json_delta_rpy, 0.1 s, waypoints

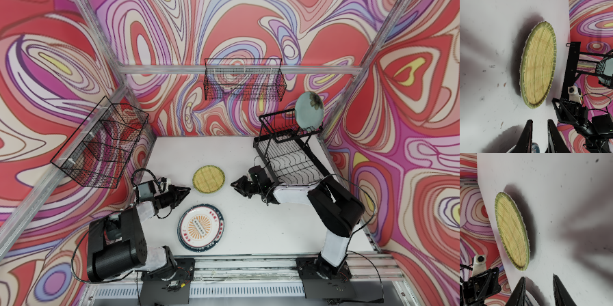R 339 38 49, 37 71 -60, -26 -54 -80, 31. L 305 267 71, 58 -68 -45, 30 -33 89, 17. Camera -51 62 794, 63 0 -77, -1 -100 0

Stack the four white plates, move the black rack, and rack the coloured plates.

{"right": {"position": {"x": 3.5, "y": 12.9, "z": -4.3}, "rotation": {"roll": 0.5, "pitch": 0.0, "yaw": -0.2}, "grip": 0.35}, "left": {"position": {"x": 0.6, "y": 0.7, "z": 0.3}, "rotation": {"roll": 0.1, "pitch": -0.1, "yaw": 0.1}}}
